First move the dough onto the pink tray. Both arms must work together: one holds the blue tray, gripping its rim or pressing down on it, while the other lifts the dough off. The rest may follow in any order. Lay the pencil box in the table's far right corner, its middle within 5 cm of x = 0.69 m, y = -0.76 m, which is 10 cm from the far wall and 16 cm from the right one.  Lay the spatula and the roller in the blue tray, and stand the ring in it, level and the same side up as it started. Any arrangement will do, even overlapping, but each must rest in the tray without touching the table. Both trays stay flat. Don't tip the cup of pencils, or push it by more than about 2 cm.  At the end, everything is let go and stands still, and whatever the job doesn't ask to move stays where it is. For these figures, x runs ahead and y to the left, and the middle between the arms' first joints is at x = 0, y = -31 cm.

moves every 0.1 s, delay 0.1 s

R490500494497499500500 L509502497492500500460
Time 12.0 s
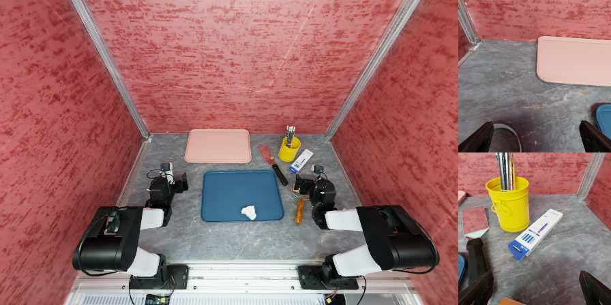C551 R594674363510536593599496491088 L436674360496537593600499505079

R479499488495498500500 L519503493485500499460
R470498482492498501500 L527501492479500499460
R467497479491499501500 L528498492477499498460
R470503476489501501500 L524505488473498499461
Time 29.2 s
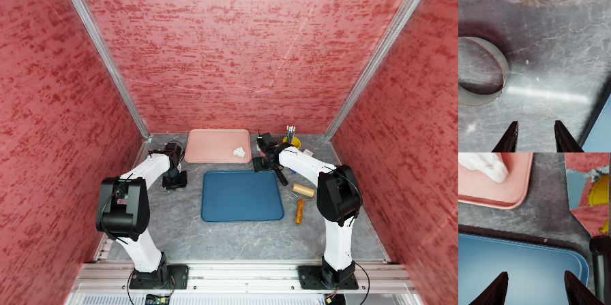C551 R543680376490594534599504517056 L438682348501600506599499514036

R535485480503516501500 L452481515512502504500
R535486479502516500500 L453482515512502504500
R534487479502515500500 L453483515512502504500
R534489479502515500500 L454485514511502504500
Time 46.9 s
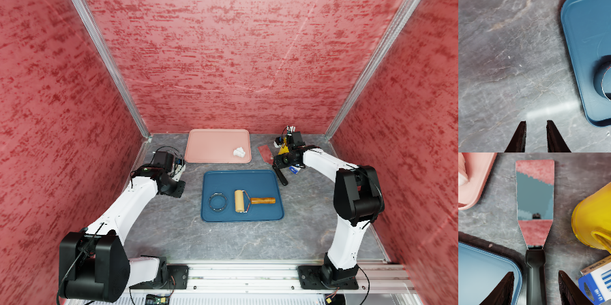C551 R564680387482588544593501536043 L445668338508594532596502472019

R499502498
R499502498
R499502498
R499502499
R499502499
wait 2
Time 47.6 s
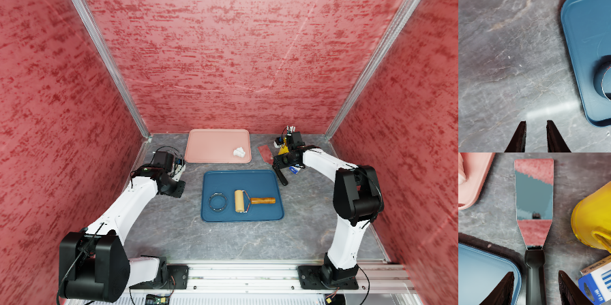C551 R564681387482588543593501536043 L445668338508594532596502472019

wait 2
R498510502
R497521505
R497531509
R497535510
R497528508
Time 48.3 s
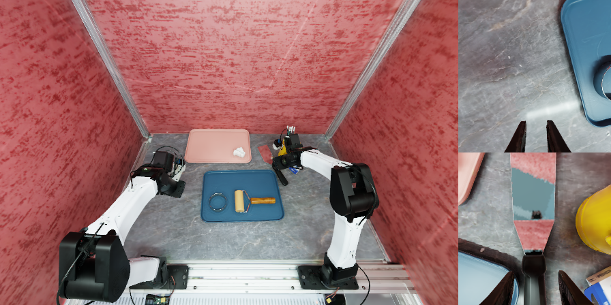C551 R564689389483589542593501536043 L445668338508594532596502472019

R497519506
R498510504
R498506501
R498506498
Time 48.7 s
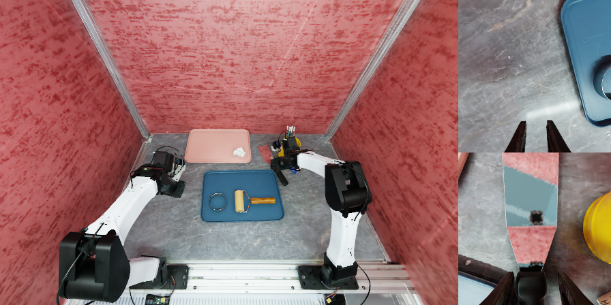C551 R563692391482588543593501536043 L445668338508594532596502472019

R499506497
R499507496
R499507496
R499507496499499500460
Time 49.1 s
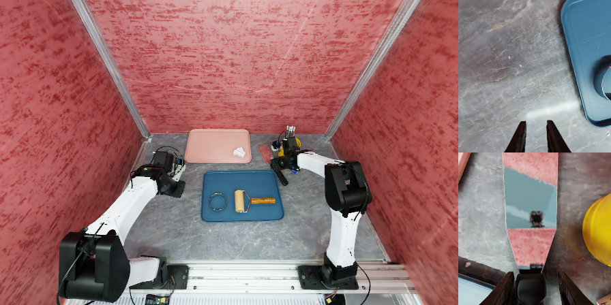C551 R563692391482588544593501536043 L445668338508594532596502472019

R499504497500499500460
R499503498500499500469
R499503498500499500469
R499503498500499500469
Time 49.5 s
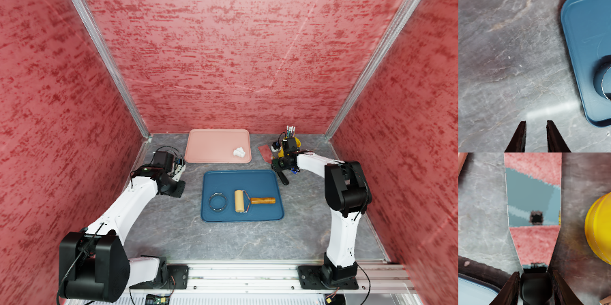C551 R563693391482588544593501536031 L445668338508594532596502472019

R500492495
R501481493
R503465489
R504449485
R504451487
R503457495503500500490
R502468501504500500490
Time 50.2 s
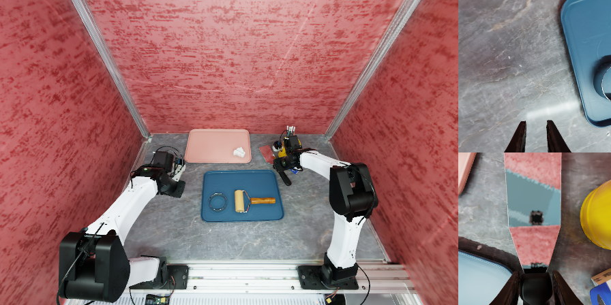C551 R564686386483589541593502535031 L445668338508594532596502472019

R501476502503500500490
R501476504504499501490
R500475505504499501490
R500475507505499501490
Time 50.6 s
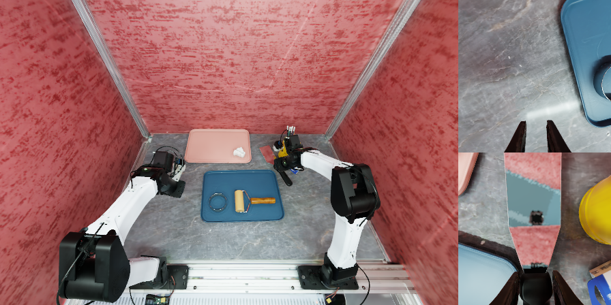C551 R564686385483590539593502535031 L445668338508594532596502472019

R499478507505499501490
R500486504504499500490
R500497501
R501504499
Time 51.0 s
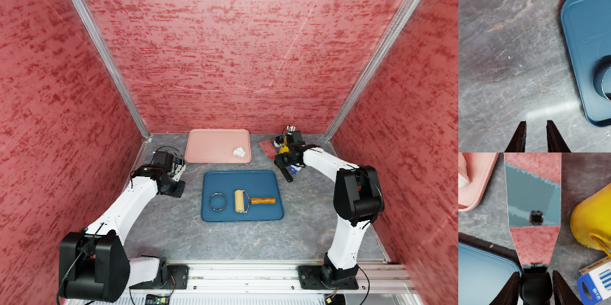C551 R564679387482588544593501536031 L445668338508594532596502472019

R501505499
R500505499
R500505499
R501505499
R501505499
R500505499
R500505499
R500505499
R491503494499493500490
R482502489499485500490
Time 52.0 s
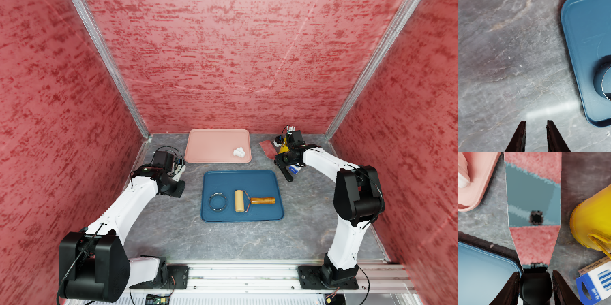C551 R564679387482588544593500537031 L445668338508594532596502472019

R473501484499478500490
R466499480498474501490
R462498478498471501490
R462496477498470502490
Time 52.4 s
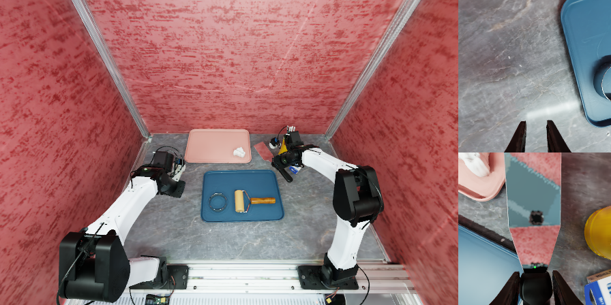C551 R557679384474589539583500555031 L445668338508594532596502472019

R464494479499470502490
R465493481500470502490
R466492483500470503490
R466493484500470503490
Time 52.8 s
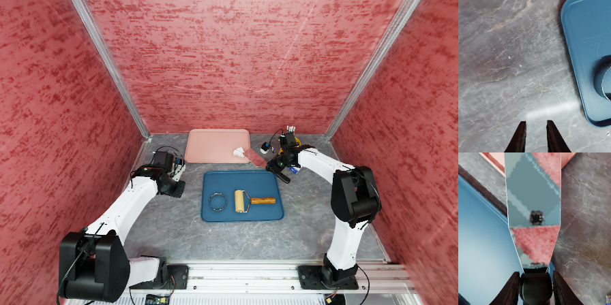C551 R548679379465589530565500576031 L445668338508594532596502472019

R468497483499470503490
R469502481497469502490
R470505479496469502490
R471505479496469502490
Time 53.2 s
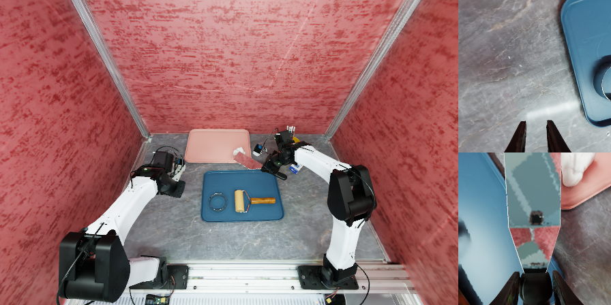C551 R540678376458588520542499591031 L445668338508594532596502472019

R470504477496469502490
R469505476496469502490
R469507476496469502490
R471510475495470502490
